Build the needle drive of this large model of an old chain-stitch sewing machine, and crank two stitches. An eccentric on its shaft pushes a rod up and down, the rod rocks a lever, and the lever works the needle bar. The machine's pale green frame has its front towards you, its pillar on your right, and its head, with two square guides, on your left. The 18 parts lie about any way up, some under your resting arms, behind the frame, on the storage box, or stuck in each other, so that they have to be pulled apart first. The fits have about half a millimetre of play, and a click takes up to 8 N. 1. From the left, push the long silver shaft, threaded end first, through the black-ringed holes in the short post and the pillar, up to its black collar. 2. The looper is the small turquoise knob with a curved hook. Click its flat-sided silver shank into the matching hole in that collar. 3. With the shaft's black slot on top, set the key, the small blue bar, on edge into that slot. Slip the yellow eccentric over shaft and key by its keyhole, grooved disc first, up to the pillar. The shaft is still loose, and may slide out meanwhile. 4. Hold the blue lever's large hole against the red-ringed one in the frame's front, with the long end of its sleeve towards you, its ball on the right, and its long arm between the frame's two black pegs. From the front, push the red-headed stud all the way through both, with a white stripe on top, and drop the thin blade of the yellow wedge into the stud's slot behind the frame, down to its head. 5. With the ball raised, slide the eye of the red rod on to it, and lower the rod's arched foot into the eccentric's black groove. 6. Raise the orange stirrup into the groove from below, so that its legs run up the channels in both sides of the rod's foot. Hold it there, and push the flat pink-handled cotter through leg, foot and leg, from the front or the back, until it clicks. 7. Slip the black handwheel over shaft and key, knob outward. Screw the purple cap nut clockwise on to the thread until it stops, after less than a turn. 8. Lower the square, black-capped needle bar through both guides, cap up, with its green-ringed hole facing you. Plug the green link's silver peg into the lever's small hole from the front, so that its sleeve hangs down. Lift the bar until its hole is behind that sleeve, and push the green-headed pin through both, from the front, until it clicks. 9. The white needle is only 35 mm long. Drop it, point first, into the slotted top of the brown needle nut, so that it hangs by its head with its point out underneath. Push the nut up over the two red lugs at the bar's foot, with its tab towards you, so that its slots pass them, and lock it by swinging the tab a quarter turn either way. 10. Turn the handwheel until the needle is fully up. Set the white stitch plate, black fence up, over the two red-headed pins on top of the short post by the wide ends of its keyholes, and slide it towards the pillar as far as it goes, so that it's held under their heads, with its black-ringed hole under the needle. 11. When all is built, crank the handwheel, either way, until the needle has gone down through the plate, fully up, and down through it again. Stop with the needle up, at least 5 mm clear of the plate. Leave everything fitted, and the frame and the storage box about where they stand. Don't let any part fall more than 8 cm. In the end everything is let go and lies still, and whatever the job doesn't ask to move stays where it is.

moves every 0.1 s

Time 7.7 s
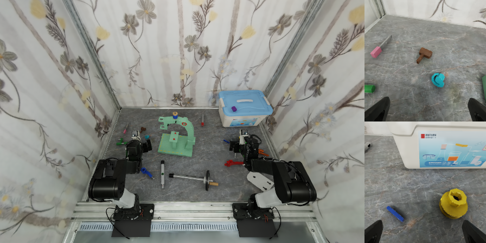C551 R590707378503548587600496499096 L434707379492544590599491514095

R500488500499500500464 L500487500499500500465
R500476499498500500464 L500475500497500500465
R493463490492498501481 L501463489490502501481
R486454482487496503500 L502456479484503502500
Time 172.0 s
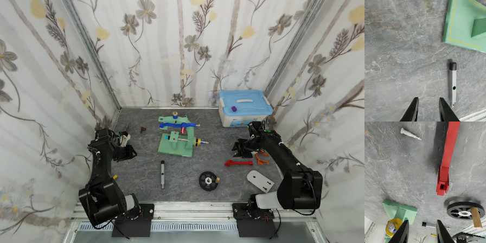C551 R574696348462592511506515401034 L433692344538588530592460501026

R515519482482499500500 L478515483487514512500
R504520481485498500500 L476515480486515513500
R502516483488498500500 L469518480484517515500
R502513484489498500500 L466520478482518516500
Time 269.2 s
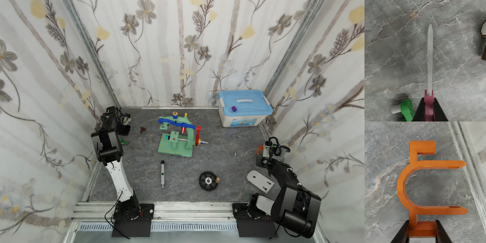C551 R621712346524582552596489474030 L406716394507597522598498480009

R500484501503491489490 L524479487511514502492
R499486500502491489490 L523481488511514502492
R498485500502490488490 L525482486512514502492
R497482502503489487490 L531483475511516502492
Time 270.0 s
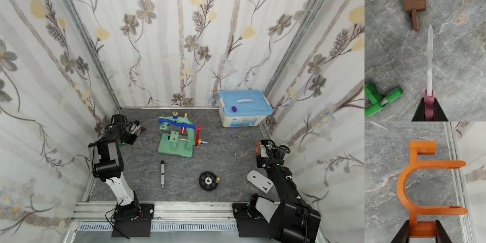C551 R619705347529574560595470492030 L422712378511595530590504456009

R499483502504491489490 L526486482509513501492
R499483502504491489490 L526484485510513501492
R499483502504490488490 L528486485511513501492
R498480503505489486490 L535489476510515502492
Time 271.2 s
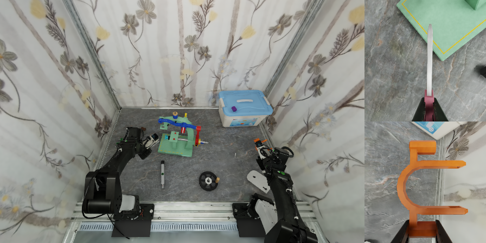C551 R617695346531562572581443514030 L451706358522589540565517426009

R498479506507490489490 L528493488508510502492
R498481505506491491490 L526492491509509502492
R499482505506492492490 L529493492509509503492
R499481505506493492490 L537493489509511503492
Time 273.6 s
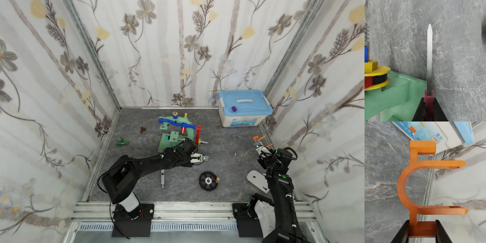C551 R616688348529552580570431519030 L518706348541582541495547412009

L539491509509510499492
L538493509509511499492
L540493511509512499492
L547496512509514499492
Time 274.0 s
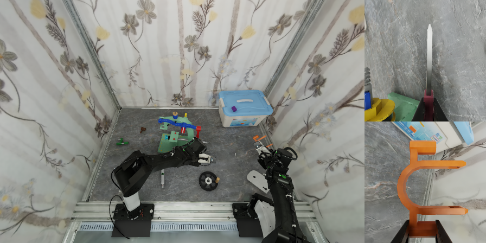C551 R616688348530552580570431519030 L529708350544581539483551415009

L537495509508511498492
L538495508508512498492
L541495508508513498492
L550497509508516498492
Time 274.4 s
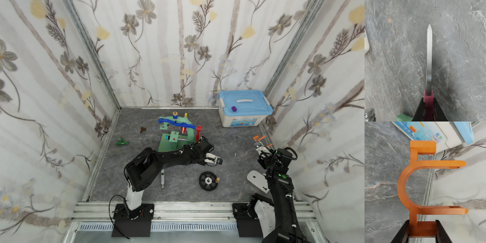C551 R616688348530552580570431519030 L540710353547580538472555421009

L539497506506513498492
L538498505506514498492
L540499505506514498492
L548500507506516498492
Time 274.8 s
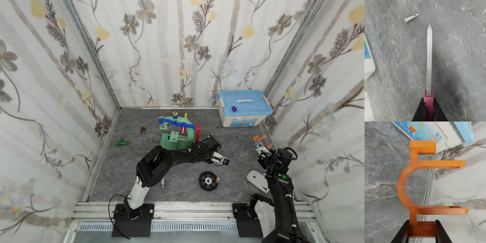C551 R616688348530552580570431519030 L552712356552578536462558428009

L537501503505513499492
L532503501504513500492
L528503500504512500492
L530503501503512500492
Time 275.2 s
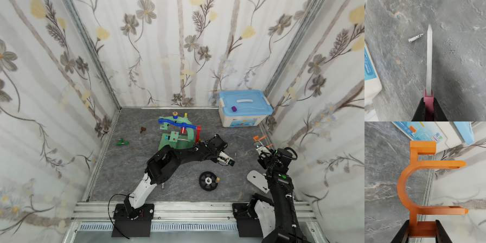C551 R616688348530552580570431519030 L562714358555577533454561435009

L526503500503511500492
L522503499502510500492
L516501498502508500492
L512503497501506499492
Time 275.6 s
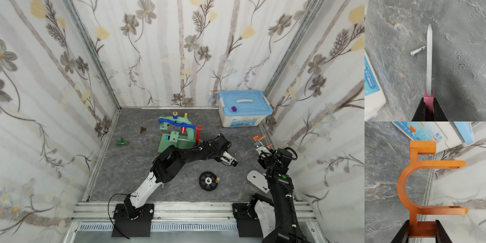C551 R616688348530552580570431519030 L568716358557577530449561440009

L508505496501505499492
L507506497501504499492
L507506498501503498492
L508506498501503498492
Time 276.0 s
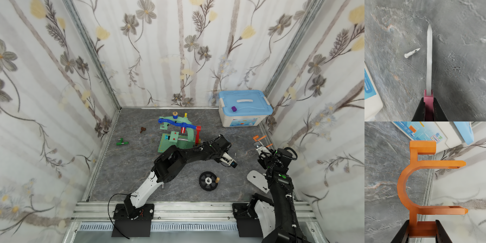C551 R616688348530552580570431519030 L568719358556578528446560441009

L508504499501503497492
L508502499501503497492
L508499499501502497492
L507497499501502497492
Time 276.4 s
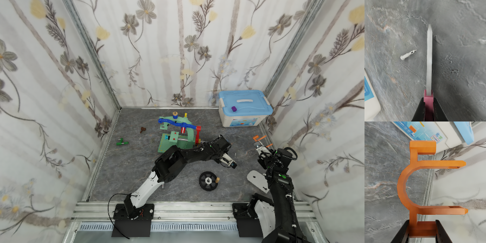C551 R616688348530552580570431519030 L568720358556578528445560442009

L507496499501501497492
L507496499501502497492
L507496499501501497492
L506497499501501497492
L505498500
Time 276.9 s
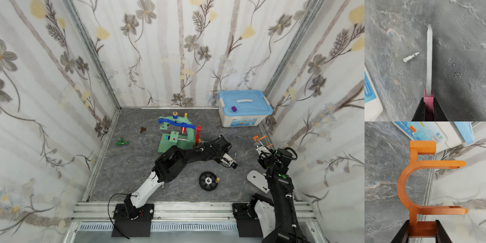C551 R616688348530552580570431519030 L570719358558577528446562443009

L503499500
hold
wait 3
L499503500
L500506500
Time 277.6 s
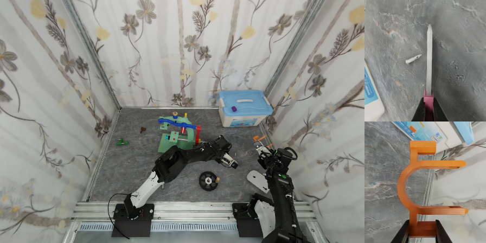C551 R616688348530552580570431519030 L571719358559576528447563443009

L500507500
L499510499
L499510499
L499508499
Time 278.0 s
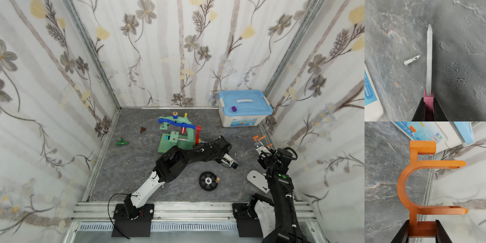C551 R616688348530552580570431519030 L571721358559575528447563443009

L498508499
L497507498
L496506498
L496506498
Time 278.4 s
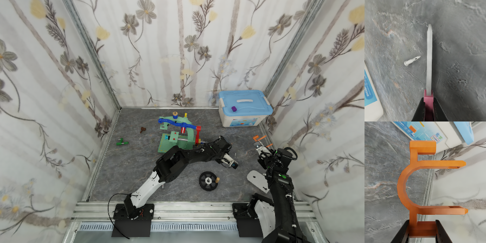C551 R616688348530552580570431519030 L571721358560575528447563443009

L496506498
L496506498
L497504499
L499502500
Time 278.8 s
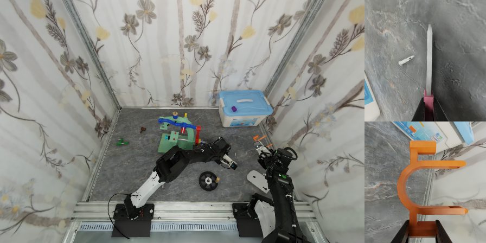C551 R616688348530552580570431519030 L570723358559576528446562443009

hold
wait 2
L500499500499500500514
L500499500499500500512
L500500500500500500510
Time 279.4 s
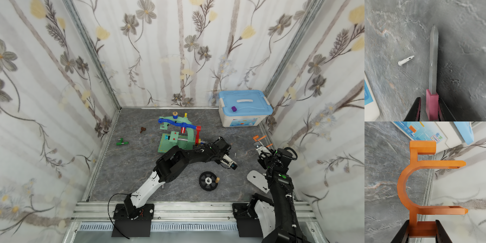C551 R616688348530552580570431519030 L570723358559576528446562443021

hold
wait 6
L498498499
L496496498
L491491495
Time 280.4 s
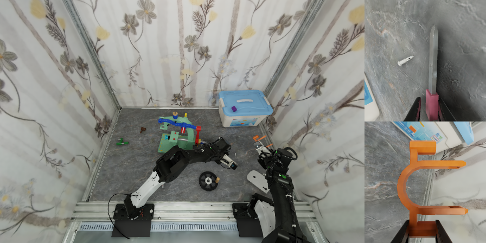C551 R616688348530552580570431519030 L570723357559576528446562443021

L486486492
L479476487493497498508
L475468484488494496508
L476459480482492493500
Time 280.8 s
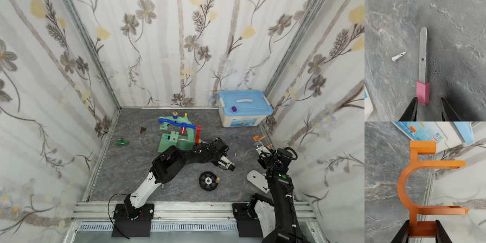C551 R616688348530552580570431519030 L565721353558578524448558437028

L477454479480490490500
L477452480478488489500
L475455479477487490500
L476458477476488490500
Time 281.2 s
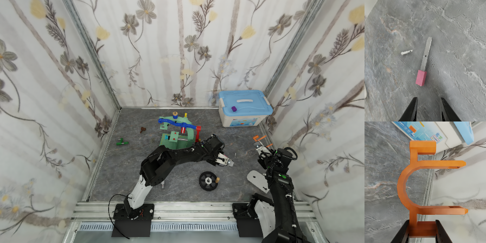C551 R616688348530552580570431519030 L559709347563576515461548421028

L475460475476488490500
R491499498500495499490 L473461475475488491500
R482498496500491499490 L472461476475488491500
R468497493501485498490 L472462477476488491500
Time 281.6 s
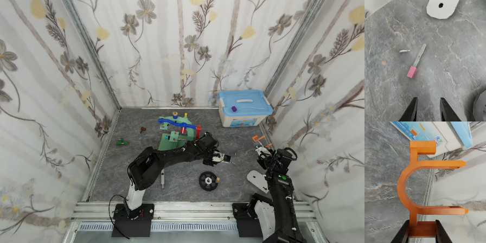C551 R614687347527550582569430520030 L552699340568573506475531408028

R458498491501480498490 L471465478477489491500
R464503491499483498490 L477473482482492493500
R463509489497482498490 L476476483482492493500
R460512488496481498490 L473477484481491493500
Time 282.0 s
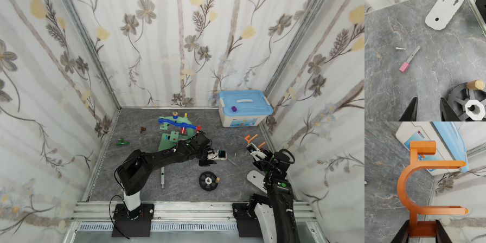C551 R602682345514545588562426528030 L545693335572569500486514402028

R466514489495483498490 L475480486484493494500
R464513488496482498490 L474476487484492493500
R462512488497481498490 L472475486483492493500
R466512490497483498490 L474480487485493494500
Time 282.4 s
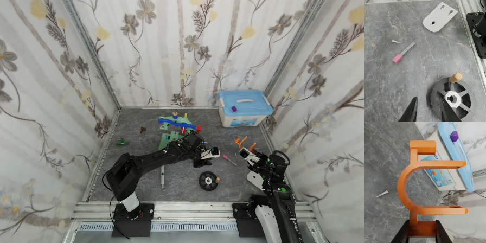C551 R591681342497543590554425538030 L537688332576565496496498400028

R465511489498483498490 L473478488485493494500
R464511488497482497490 L472477488483493493500
R469511490498485497490 L475481489485494494500
R470510490498485496490 L473478490484493494500
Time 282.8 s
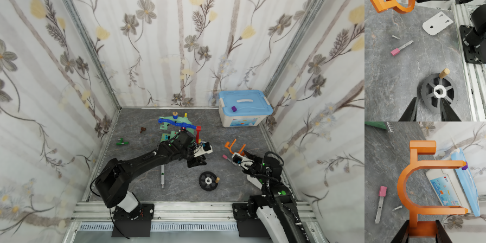C551 R578680339480542588544424547030 L530683330580560493504483401028

R468508490500485496490 L472476490482493494500
R472507492500487497490 L474480491485494495500
R471505492501486497490 L473478492484494495500
R470504493502486497490 L472477492482494495500
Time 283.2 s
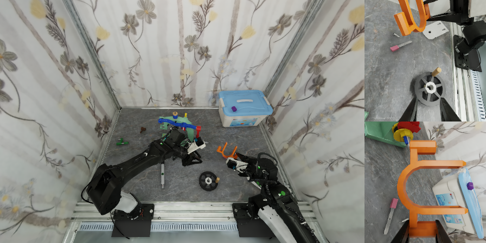C551 R568680336465542584534422553030 L523677330583555492512468406028

R473504494502488497490 L475481493484495496500
R470502495503486498490 L474478492483494495500
R469501496503486498490 L475476490483494494500
R472501497503488498490 L478478491485495495500
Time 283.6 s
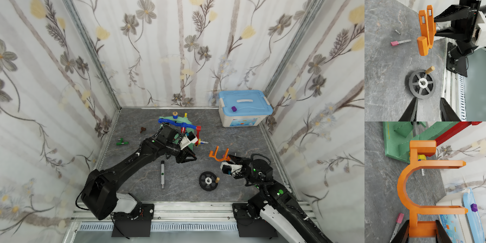C551 R557680333451542577523421557030 L516672331586550491518453414028

R472501497504488498490 L489486490489497496500
R476498498505490499490 L500494489492499497500
R477498498505490499490 L504498491495500498500
R480499499504491499490 L505499493497500498500
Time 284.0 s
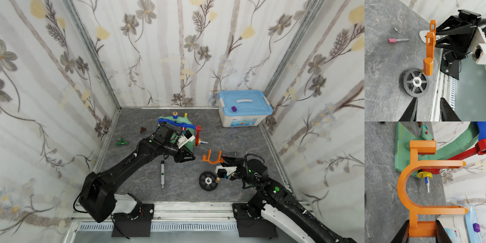C551 R550679331442540571515420558030 L515670330587548490521445419028

R484499500503493500490 L505498494
R486499500503494500490 L503498495
R487498500503494500490 L501499496
R487498499503494500490 L500499497
